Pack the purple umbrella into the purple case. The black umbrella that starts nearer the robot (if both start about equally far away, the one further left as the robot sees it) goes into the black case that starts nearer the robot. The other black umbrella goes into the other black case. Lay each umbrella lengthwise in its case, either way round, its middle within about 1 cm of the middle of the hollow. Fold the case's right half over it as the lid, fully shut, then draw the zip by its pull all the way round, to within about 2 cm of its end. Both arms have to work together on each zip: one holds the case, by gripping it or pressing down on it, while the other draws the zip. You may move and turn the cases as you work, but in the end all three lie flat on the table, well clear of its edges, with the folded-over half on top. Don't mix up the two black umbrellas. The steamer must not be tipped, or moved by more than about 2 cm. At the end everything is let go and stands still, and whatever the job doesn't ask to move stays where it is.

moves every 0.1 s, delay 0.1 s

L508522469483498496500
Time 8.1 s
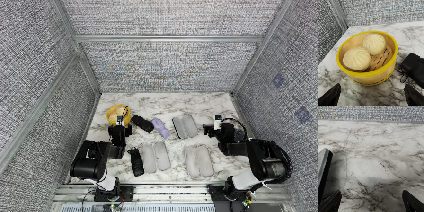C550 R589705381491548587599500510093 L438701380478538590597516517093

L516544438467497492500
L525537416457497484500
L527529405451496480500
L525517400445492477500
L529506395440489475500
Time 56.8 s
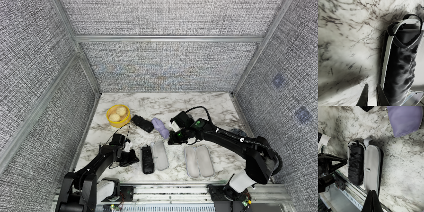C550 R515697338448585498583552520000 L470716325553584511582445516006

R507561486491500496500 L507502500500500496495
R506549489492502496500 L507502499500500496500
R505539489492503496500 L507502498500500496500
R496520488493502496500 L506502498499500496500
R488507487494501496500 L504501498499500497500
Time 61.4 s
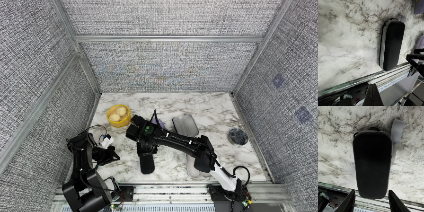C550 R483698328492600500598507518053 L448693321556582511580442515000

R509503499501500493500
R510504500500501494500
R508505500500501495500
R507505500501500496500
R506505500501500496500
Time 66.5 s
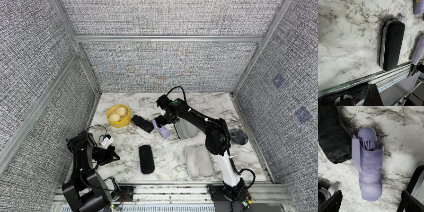C550 R510699378480596518588509547090 L448693321556582511580443515000

hold
R494510507501501501495
R487520513502502502495
R485531515502502502490
R484543514500501500490
R487550510498501498491
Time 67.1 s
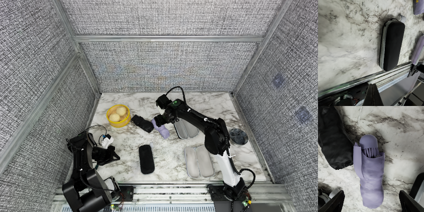C550 R507702382477595522588510547078 L448693321556582511580443515000

R490551507498501497495
R493544505498501498500
R495538503498501498500
R498531501498501497500
R499526499497501497500
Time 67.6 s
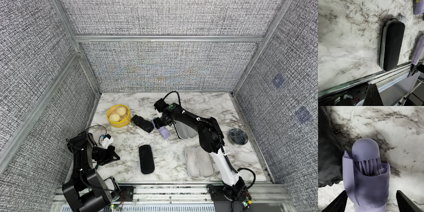C550 R505714384478595521588510547074 L448693321556582511580443515000

R500522498497501497500
R501519498498501498500
R500518498498501498495
R501518498498501497495
R501516498498501497490
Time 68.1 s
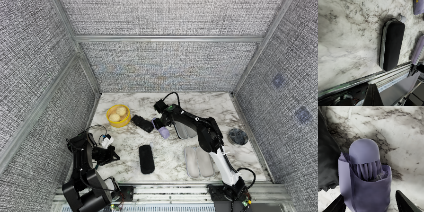C550 R505717384479596519588510546068 L448693321556582511580443515000

R500512498498500498490
R500504499499500499490
R500499500500500499490
R499497500501500500490
R499497500501500500490
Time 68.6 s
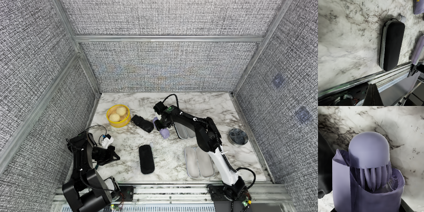C550 R505720384480596518589510545055 L448693321556582511580443515000

R500497500501500500490
R500497500500500500490
R499497500500500500495
R499497500500500500495
R499497501500499501495
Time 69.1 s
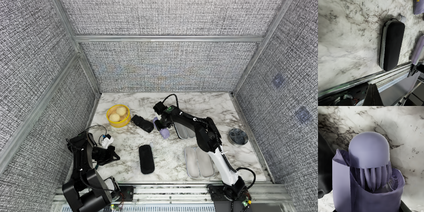C550 R505720384481597518589509545053 L448693321556582511580443515000

R498497501500499501505
R498497501
R498497501
R498498501
R498498502
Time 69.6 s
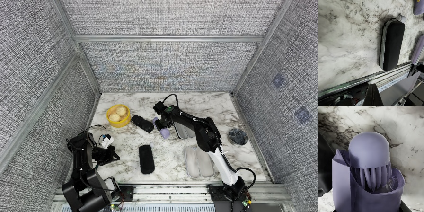C550 R505719384481597518589509545053 L448693321556582511580443515000

R499498502
R499499501
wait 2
R510495497498500498500
R520490494495500496500
R520475495496501496500
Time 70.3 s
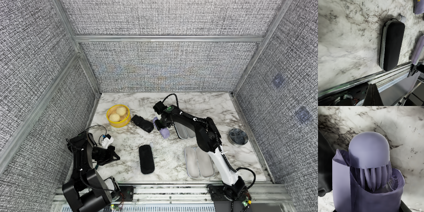C550 R507719383483597516589508546053 L448693321556582511580443515000

R515459498498502498500
R505437508505506504500
R496422514513508509500
R514436485511512506500
R533452455507514502500
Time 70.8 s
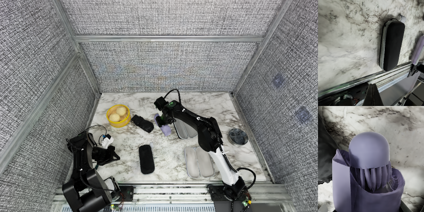C550 R510705382482596521591509540053 L448693321556582511580443515000

R548470433502516498500
R546481428502517497500
R542487433503518498500
R545490435504519497500
R546490436505519497500
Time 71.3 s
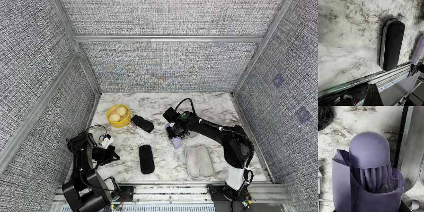C550 R527701353492598519596503527053 L448693321556582511580443515000

R547490437505519497500
R543491441505515498500
R540493444505512498500
R533496457504509498500
R527498468503508497500
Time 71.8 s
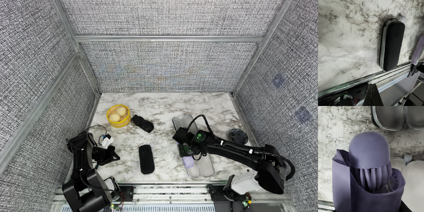C550 R541698326495597523599501516053 L448693321556582511580443515000

R521499483503507497500
R517500490503505497500
R515500495503504497500
R513499498503503497500
R512499500503503497500
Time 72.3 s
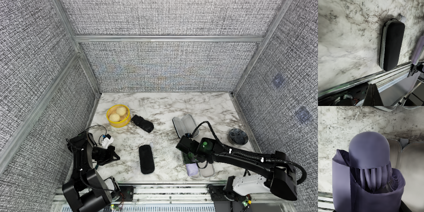C550 R543698323495597524599501514053 L448693321556582511580443515000

R512500500503503497500
R511500499503503497500
R511500499502502497500
R510499500502502498500
R507499501
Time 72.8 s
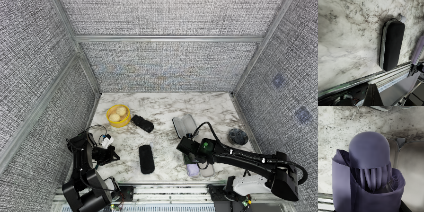C550 R545698322497597525599500512053 L448693321556582511580443515000

R504500501
R502501501
hold
hold
hold
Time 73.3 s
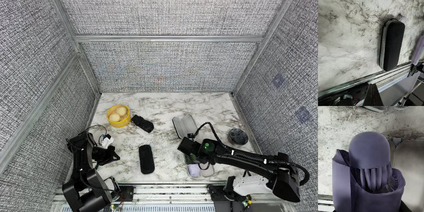C550 R546698322498596526599499511053 L448693321556582511580443515000

hold
R502508505501504503500
R505515510503508505500
R504524508503507505500
R499526507502505504500
R494525505502502504500
R492524505502502503500
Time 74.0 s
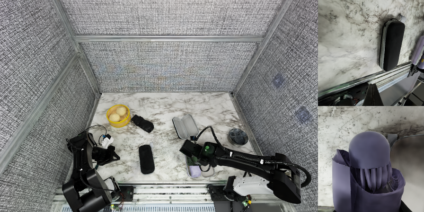C550 R550708323499596527600499505053 L448693321556582511580443515000

R491523504
R490520504
R492518503500500501500
R494517501499500500500
R496513500
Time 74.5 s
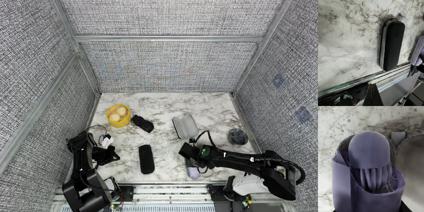C550 R549715323501596527600498503053 L448693321556582511580443515000

R496508499
R496505499500499500514
R496504499500499500510
R496504499500499500505
R499504499
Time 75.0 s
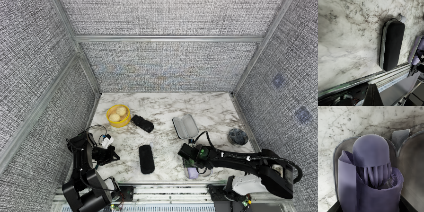C550 R548716324500596528600499504063 L448693321556582511580443515000

R499504498
R499504498
R506493491495499496500
R514482484491498494500
R515470476484496493500
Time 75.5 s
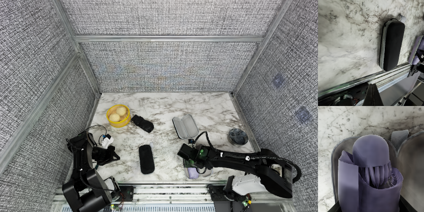C550 R549714322503597525600496504063 L448693321556582511580443515000

R518462470479494493500
R508452483478497497500
R501446497478500501500
R498453506483502502500
R498467505486501501500
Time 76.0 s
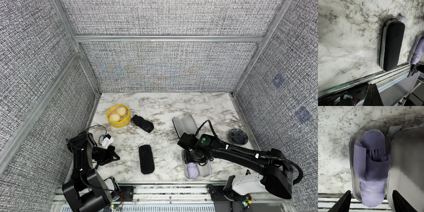C550 R547697324500600509600500503063 L448693321556582511580443515000

R504484494489499499500
R506492490492498498500
R507495490494498499500
R505495493496498499500
R504494495497498500500
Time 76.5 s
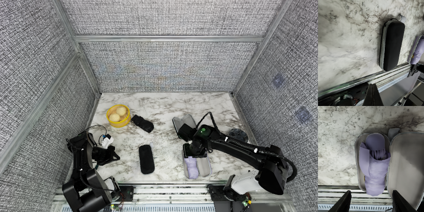C550 R547695323501600501600499503063 L448693321556582511580443515000

R503495495497498500500
R503495497
R502495499
R501497500
R500498500
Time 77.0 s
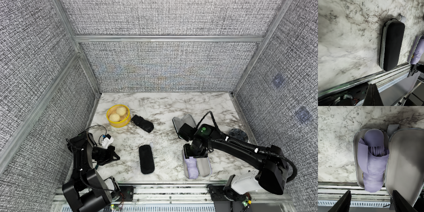C550 R548694322502600498600498505063 L448693321556582511580443515000

hold
hold
R504496494498491511495 L510503509496489504500
R509494488494481522495 L519506518492478508500
R528492484494479531490 L546505520496483510500
R539492483495479535490 L563504517499489509500
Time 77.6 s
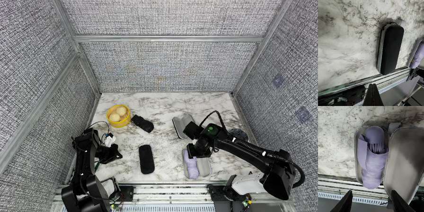C550 R556691321482598494597518513053 L459693324550586512584449519000

R548496500502489533490 L574503514502495506500
R550498515508498530490 L577501514503495503500
R542515519507503521490 L579501513504495500500
R532531516505503515490 L582499512505495496500
R511542504501498510490 L584495514506495492500
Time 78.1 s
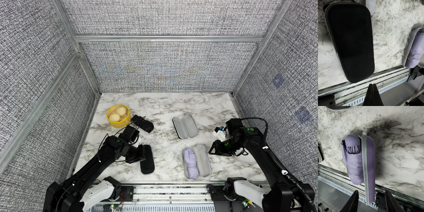C550 R578695326456590502590543501035 L491695319547588502588453508000

R500546499499496507490 L587489517507496488500
R493538494499495506490 L589486521508496484500
R492531493498496505490 L590486521508497482500
R493518497499498504490 L579500519508497484500
R494510499500499503490 L568513516507498487500
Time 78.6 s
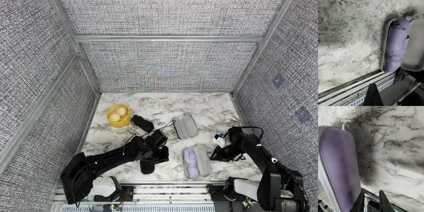C550 R578707323453588497588547502017 L522698320557582501582443504000

R494505501501499503491 L548530512505497493500
R494505499500499503492 L535540508503497497500
R494505500498503503494 L525535507504497498500
R494504500496507503495 L519531506504497498500
R486501498495507503500 L515523505504498499500
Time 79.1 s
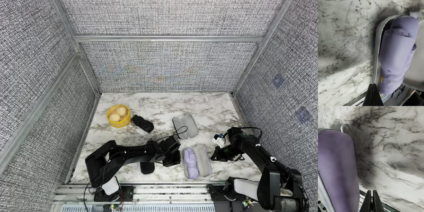C550 R578708323453588498588547501000 L531712320557582500582443505000

R478498495494506502500 L513519505503498499500
R469491497497505502500 L509512504503499499500
R467484502499506502500 L507506504504499498500
R464481507502507502500 L500505500502500501500
R462480513504507503500 L492509495500501505500
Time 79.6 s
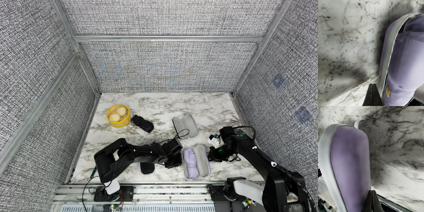C550 R566704322453588496588547500000 L533717320556583499583444506000

R467491513504509498500 L478498491499502507500
R475502512503512492500 L465485488499503508500
R472508509503507487500 L455464491501503504500
R466509507504501484500 L449450494502503500500
R471513508504500485500 L450452500503501498500
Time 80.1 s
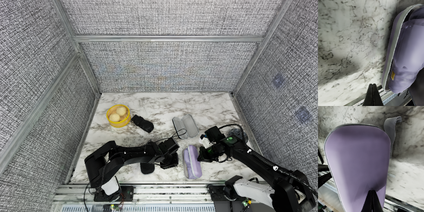C550 R552705320464593495593537504000 L521704319555583499583445505000

R480516512505503487500 L453460501503500498500
R491518510504505490500 L464476500503500500500
R493518506503503491500 L474486499502500500500
R495512505503502494500 L485497498
R498510505502502495500 L492502498
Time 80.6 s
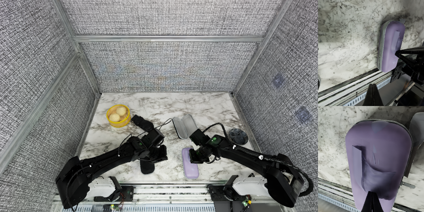C550 R547709320472596496596528506000 L511693320558581502581442506000

R507511500499503494500 L496504498
R512512496497503491500 L498503499
R515504497498504489507 L498503500
R517496499499505487507 L498503500
R519491499500504483519 L499501501
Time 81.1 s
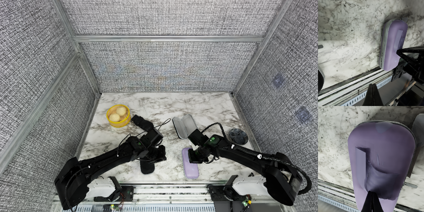C550 R548708320476597495597524504002 L510694319557582501582443506000

R516486500501503481517 L500499502
R510483502502502482529 L501498502
R507483503502501482520 L501499502
R505486504502501484523 L501500502
R503488504502501487513 L501500502
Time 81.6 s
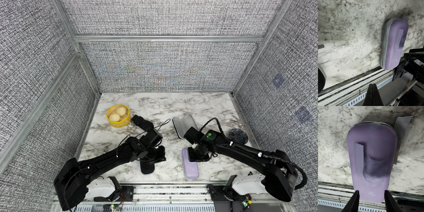C550 R549701321492600497600508505043 L510693319558582502581442505000

R504493503502502490511
R504496503502502492505
R505499503502502494500
R504500503502502495500
R504501503502502496500
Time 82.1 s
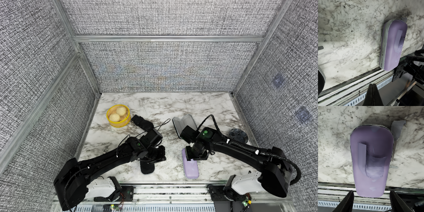C550 R548698321498600497600502505054 L510693320558581503581442504000

R503501503502501496500
R502501503502501496500
R502501503502501497500
R502501503501501497500
R502500503
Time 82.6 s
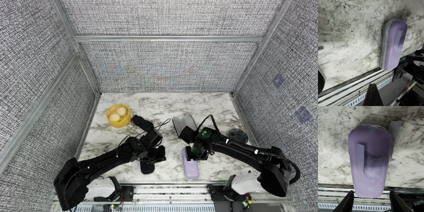C550 R549699321501600499600499505054 L510693320558581503581442504000

hold
hold
hold
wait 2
R516497506499492500500 L482506520503488512511
R532495512498484499500 L465512539506477523511
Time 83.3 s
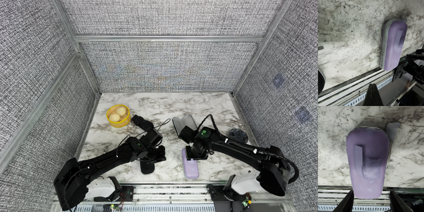C550 R551699323502600498600498507054 L508694322554584506584445507007

R552490523498485499500 L455510560507466530526
R562486528499487500500 L452503574508461532519
R568485531500490501500 L450498578509459533529
R568484533500490501500 L448498577509459534519
R566483535501491501500 L446499572508460535529
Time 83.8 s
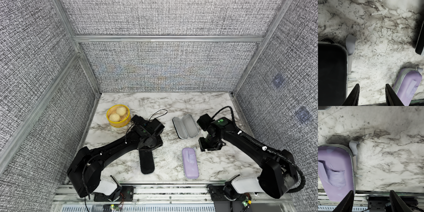C550 R575695335502600497600498507054 L496696347517594529588472538047

R565483536501491501500 L445499568507460536519
R562487535499494501500 L452498567506463533527
R560489534499496501500 L458498565506466529517
R547491528500497501500 L467499554505473523517
R536493522500497501500 L473499541504479518509
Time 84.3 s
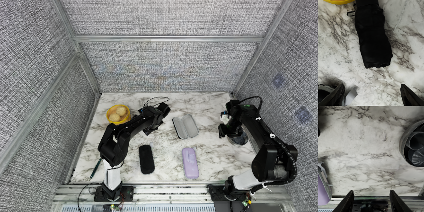C550 R603688351502600499600498501054 L486698378472589535569493572085

R520496512500496501500 L478498523501486514507
R510498507500496502500 L483498512500491510500
R503500501499497502500 L485498502499494508500
R500500501499497502500 L486499498498496507500
L488500498498497506500
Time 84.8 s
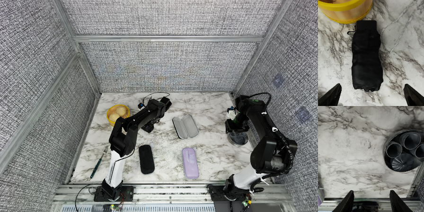C550 R608687355503600499600497503054 L484697385463586535562496578092

L489500498498497506500
L490500499498497506500
L489500499498497505500
L491501498498498504500
L493500497499498503500
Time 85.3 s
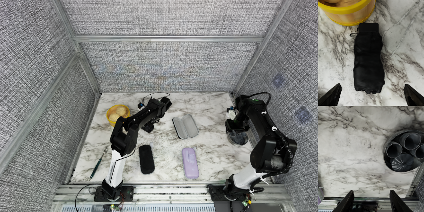C550 R608687355502600498600498504054 L481697385459585533561499579092

R498500500 L496500498
hold
hold
hold
hold
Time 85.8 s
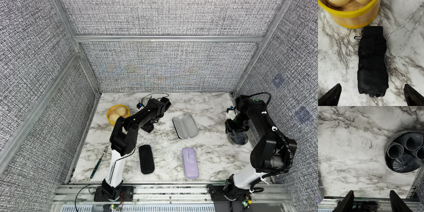C550 R608687355501600498600499505054 L480697384457584532560500580092

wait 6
L499512511502502498495
L497523521504503497495
L490533523503503498490
L485538521502502499490
L484536517501502499490
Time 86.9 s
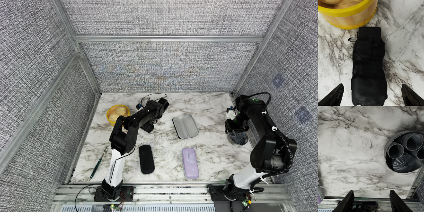C550 R608687355501600498600499505054 L476707389458584534560498580078

L485533515501502499494
L487528512500502500500
L488525508498501500500
L493517505
L497509502
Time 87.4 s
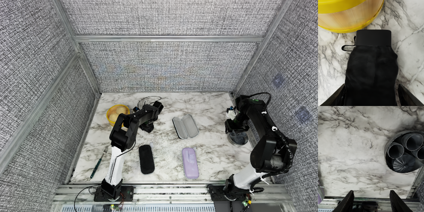C550 R608687355501600498600499505054 L471716392456584532559500581075

L499504501
L500503500
L500503500499502499495
L500503499499502499495
L500502500500502499490
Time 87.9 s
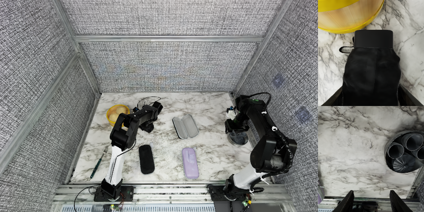C550 R608687355501600498600499505054 L471717392457584532560501580069

L500500500500501499490
L501498501500500499490
L501497501501500499490
L500497501500500499490
L500497500500500499490
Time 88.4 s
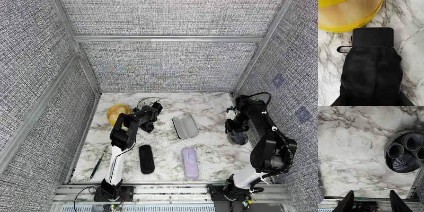C550 R608687355501600498600499505054 L471718392457584532561500579053

L500497500500500500490
L500497500500500500490
L500496500500500500490
L500497500500500500495
L500497500500500500495
